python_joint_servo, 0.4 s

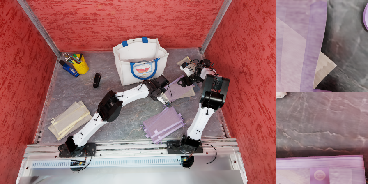R joints -19 121 80 -34 -32 -46, 441 -368 34, 37 41 -84, 56 -82 -15, 83. L joints -56 151 129 -40 -1 89, 347 -201 13, 27 -37 -89, -52 72 -46, 1. Camera -115 -40 934, 47 -1 -88, -3 -100 -1
right.servo_j([-0.332, 2.104, 1.399, -0.602, -0.555, -0.808])
right.gripper.move(0.083)
left.servo_j([-0.976, 2.629, 2.252, -0.700, -0.015, 1.553])
left.gripper.move(0.001)

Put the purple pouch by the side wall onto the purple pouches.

right.servo_j([-0.363, 1.964, 1.454, -0.865, -0.795, -0.793])
right.gripper.move(0.060)
left.servo_j([-0.976, 2.631, 2.246, -0.705, -0.013, 1.549])
left.gripper.move(0.003)
